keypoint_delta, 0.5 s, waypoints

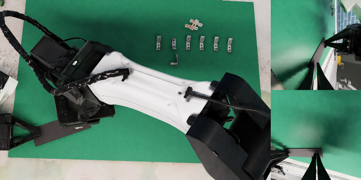R -48 831 222, -11 99 -7, 97 12 22, 1. L -142 835 192, 85 52 12, 53 -83 -17, 6. Camera 854, 7 94 32, 100 -7 0

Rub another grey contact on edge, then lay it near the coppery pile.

R501500503513503506505501504 L497511490493518496483523493
